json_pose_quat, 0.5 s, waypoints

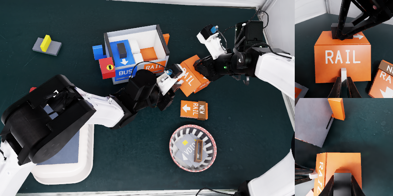R 415 -244 83, 46 40 -79, 53 -84 -12, 22. L 369 -169 42, 48 -81 -33, -86 -50 -2, 8. Camera 1 2 714, 43 -10 -90, -5 -99 9
{"right": {"position": [0.415, -0.244, 0.083], "rotation": [0.144, -0.915, -0.244, -0.287], "gripper": 0.022}, "left": {"position": [0.369, -0.169, 0.042], "rotation": [0.282, 0.704, -0.412, 0.506], "gripper": 0.008}}

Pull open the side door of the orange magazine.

{"right": {"position": [0.420, -0.256, 0.075], "rotation": [0.084, -0.920, -0.241, -0.296], "gripper": 0.000}, "left": {"position": [0.359, -0.156, 0.074], "rotation": [0.274, 0.719, -0.422, 0.479], "gripper": 0.004}}
